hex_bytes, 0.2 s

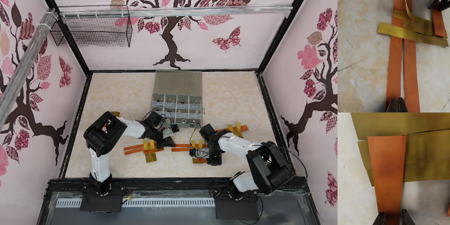R 199 980 325, 2 100 -3, 11 3 99, 16. L 4 979 410, 74 66 -16, 5 -29 -96, 0. Camera 995, -2 85 53, 100 2 0

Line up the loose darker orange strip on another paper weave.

80E81476E7E4809803E23800800800800800800FFF
